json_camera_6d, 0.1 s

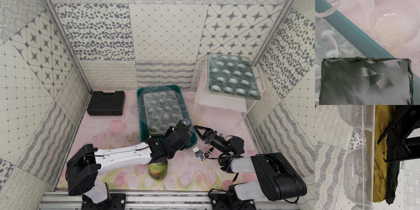R 194 115 781, -80 -54 28, -13 -29 -95, 3. L 112 130 766, 39 -28 88, 84 49 -22, 51. Camera 884, 0 -64 -77
{"right": {"position": [0.194, 0.115, 0.781], "rotation": [-0.590, 0.790, -0.165, -0.129, -0.294, -0.947], "gripper": 0.003}, "left": {"position": [0.112, 0.130, 0.766], "rotation": [0.367, -0.825, -0.430, 0.845, 0.489, -0.217], "gripper": 0.051}}

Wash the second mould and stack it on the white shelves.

{"right": {"position": [0.192, 0.119, 0.770], "rotation": [-0.564, 0.814, -0.139, -0.118, -0.247, -0.962], "gripper": 0.000}, "left": {"position": [0.129, 0.087, 0.778], "rotation": [0.369, -0.821, -0.436, 0.851, 0.487, -0.196], "gripper": 0.047}}
